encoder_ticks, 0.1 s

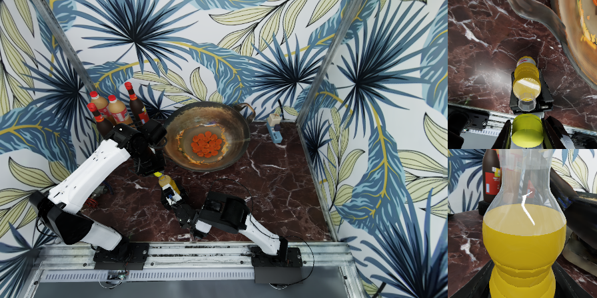R joints 72 135 55 82 40 -11, 254 153 91, 84 54 3, 53 -83 15, 58. L joints -30 86 93 -88 0 -51, 243 168 234, 11 -7 -99, 37 -92 11, 30. Camera -128 -67 902, 59 -2 -81, 2 -100 4
2864,3579,2678,2985,2508,1922,58,1709,3029,3103,1042,2047,1467,30

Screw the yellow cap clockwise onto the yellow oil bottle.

2863,3587,2681,3016,2513,1917,17,1697,3053,3122,1038,2049,1448,0
